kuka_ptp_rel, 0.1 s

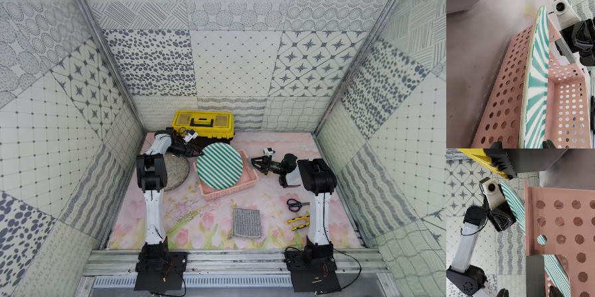R joints 4 133 58 74 -68 90, 447 -109 82, 30 95 0, -2 0 -100, 30. L joints 2 140 120 -70 64 32, 480 173 106, 3 -90 -43, -51 -38 77, 26. Camera -117 60 882, 63 -1 -77, -1 -100 1

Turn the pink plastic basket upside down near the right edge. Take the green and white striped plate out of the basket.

R: PTP_REL {A1 0.38, A2 0.15, A3 0.34, A4 -0.16, A5 0.18, A6 0.03}
R: GRIP(29.7)
L: PTP_REL {A1 -0.48, A2 -0.36, A3 -0.76, A4 1.32, A5 -0.03, A6 -0.73}
L: GRIP(26.0)
